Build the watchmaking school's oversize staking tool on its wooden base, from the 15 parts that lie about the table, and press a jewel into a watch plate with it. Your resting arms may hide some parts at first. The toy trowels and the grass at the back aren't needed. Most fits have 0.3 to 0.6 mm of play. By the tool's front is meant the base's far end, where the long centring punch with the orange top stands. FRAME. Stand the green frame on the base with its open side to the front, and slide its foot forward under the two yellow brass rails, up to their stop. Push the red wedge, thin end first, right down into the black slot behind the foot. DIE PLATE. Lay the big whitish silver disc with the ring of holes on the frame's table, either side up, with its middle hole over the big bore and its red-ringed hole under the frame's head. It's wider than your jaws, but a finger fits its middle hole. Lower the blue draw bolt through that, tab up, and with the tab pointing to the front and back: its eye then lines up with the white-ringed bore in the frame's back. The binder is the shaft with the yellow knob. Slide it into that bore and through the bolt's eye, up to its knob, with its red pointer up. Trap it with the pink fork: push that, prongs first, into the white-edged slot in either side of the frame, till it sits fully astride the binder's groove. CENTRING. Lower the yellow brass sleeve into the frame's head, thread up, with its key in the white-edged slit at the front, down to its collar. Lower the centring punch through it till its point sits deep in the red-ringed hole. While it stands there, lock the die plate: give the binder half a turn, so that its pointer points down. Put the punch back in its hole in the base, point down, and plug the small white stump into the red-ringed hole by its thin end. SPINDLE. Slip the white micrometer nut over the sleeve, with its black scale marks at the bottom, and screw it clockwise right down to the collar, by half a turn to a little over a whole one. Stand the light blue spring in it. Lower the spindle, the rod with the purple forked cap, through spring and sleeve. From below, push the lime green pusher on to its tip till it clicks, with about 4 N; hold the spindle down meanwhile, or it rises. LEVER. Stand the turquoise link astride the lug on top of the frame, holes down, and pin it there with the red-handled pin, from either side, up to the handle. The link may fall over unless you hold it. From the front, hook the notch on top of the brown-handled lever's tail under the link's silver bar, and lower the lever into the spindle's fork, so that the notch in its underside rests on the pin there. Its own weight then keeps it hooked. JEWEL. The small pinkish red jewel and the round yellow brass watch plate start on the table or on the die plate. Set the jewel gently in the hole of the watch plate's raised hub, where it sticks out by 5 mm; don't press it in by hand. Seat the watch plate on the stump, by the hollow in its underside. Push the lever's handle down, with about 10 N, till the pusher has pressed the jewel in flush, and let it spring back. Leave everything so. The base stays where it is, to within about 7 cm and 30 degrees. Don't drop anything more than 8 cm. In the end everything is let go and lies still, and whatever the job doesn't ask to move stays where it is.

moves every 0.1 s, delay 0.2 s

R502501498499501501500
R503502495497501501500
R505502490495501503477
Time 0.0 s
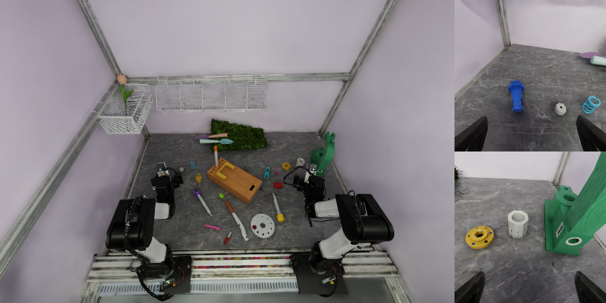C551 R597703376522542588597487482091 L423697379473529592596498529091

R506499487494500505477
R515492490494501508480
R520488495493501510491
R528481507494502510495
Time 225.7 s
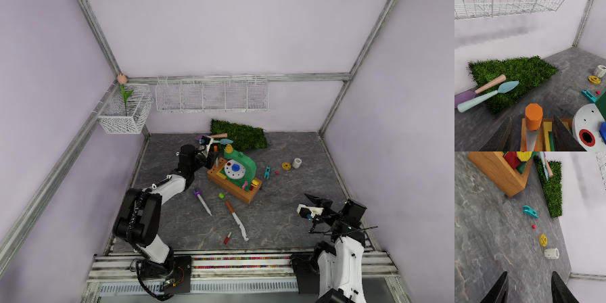C551 R581690335453546576520422560042 L486674393558527577580497441040

L504486506504499500500
L504487506504499500500
L503488505503499500500
L503489504
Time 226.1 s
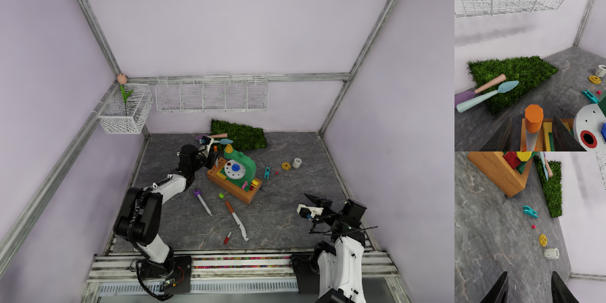C551 R581690335453546576520422560042 L486673394558527577581497441040

L501494503
hold
hold
hold
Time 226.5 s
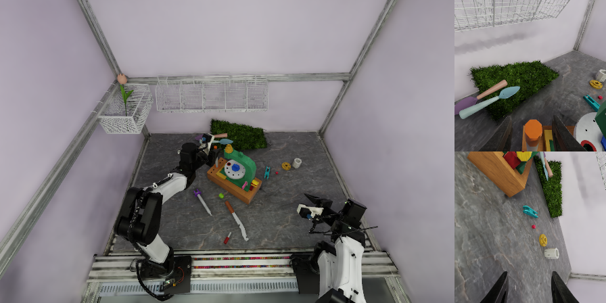C551 R581690335453546576520422560042 L487670395557524579581499442040

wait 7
L500501499500501500495
L500501499500501500495
L500501499500501500490
L500501499500501500490
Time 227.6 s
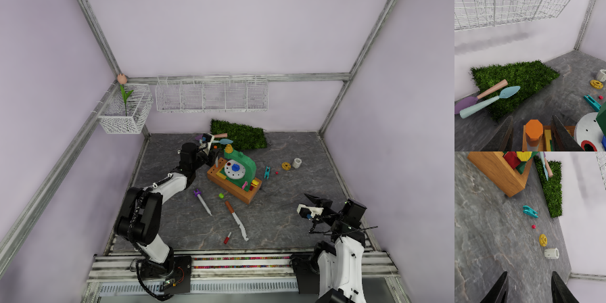C551 R581690335453546576520422560042 L487670395557525579581499442035

L500501499500501500490
L501501499500500500490
L501501499500500500490
L500501500500500500490
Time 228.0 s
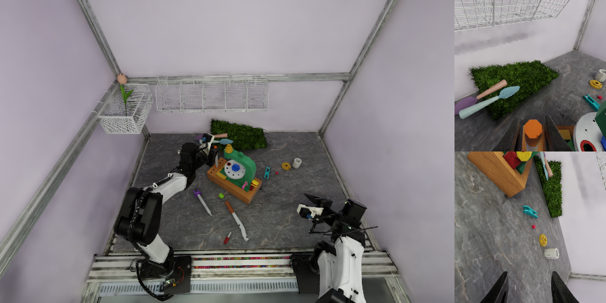C551 R581690335453546576520422560042 L487670395557524578581499441020

L499501500500500500492
L499501500500500500493
L500501500500500500495
L500501500500500500495
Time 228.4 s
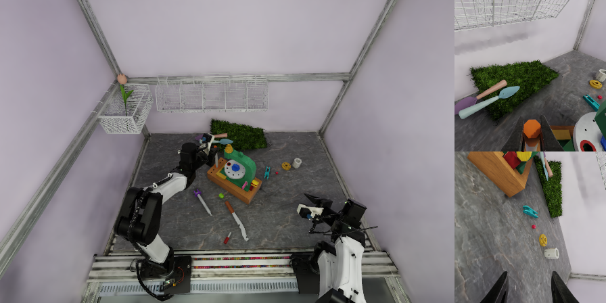C551 R581690335453546576520422560042 L487670395557524578581499441014

L500501500500500500505
hold
hold
hold
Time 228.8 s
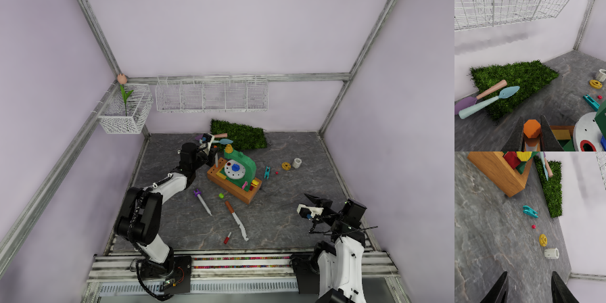C551 R581690335453546576520422560042 L487670395557524578581499441014

L500500499
hold
L500498499499500500500
L499496499498500501500
L499491498
L499486498497500501500
L500479497
L500471497
L499464496
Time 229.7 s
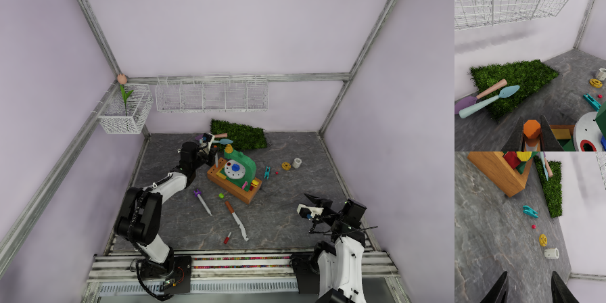C551 R581690335453546576520422560042 L487670395557527578581499441014

L498457495
L499454495504500498500
L499454496505500498500
L499463496505500498500
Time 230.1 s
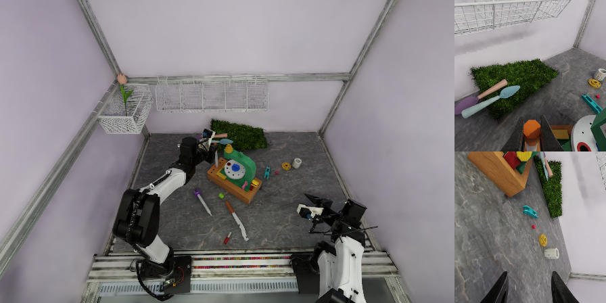C551 R581690335453546576520422560042 L487663396557529577581498441014

L499470497505500498500
L499474496505500498500
L499473496505500498500
L500473496505500498500
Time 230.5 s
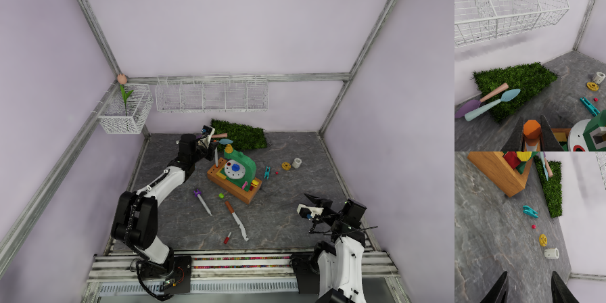C551 R581690335453546576520422560042 L487662396557529577581498441014

L500474496505500498500
L500474497505500498500
L499480499504500498500
L500491500
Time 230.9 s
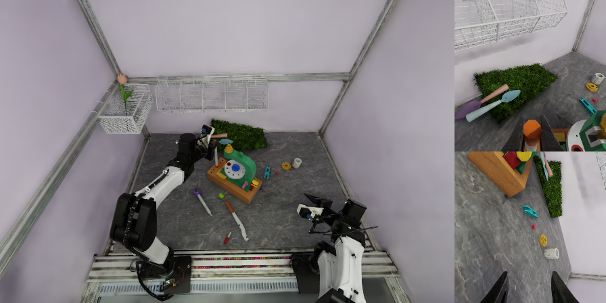C551 R581690335453546576520422560042 L487657395557526578581499441014

hold
L501505500
L500505501
L500505501
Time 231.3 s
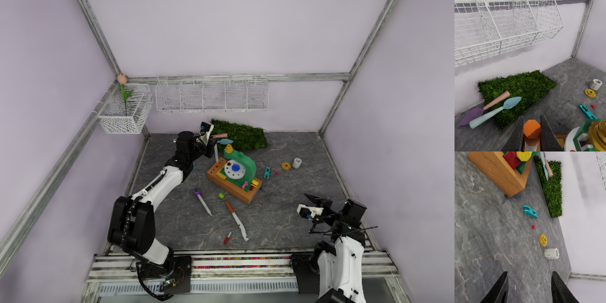C551 R581690335453546576520422560042 L487654395558524578581500441014

L500504501
L500504500
L500504500
L500504500
L500504500
L500504500
L500504500
L500504500
L500504500
L500504500
L500504500
L500504500
L500504500
L500504500
L500503501
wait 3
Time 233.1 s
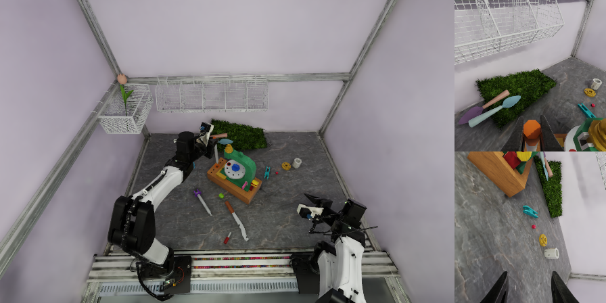C551 R581690335453546576520422560042 L487655395558525578581499441014

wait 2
L500497498498500500500
L500495497495499501500
L500480495495499501500
L500461495496499501500
L501440496
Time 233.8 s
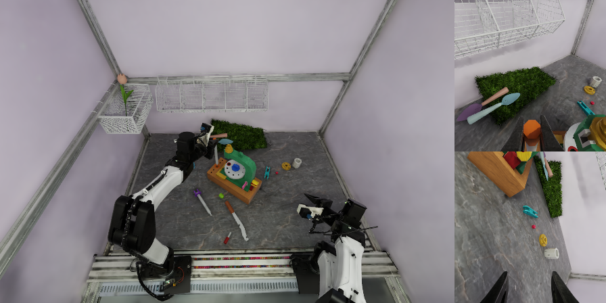C551 R581690335453546576520422560042 L487657394557529577581497441014

L501430494
L500430491
L499435489498498501500
L499443489497498501500
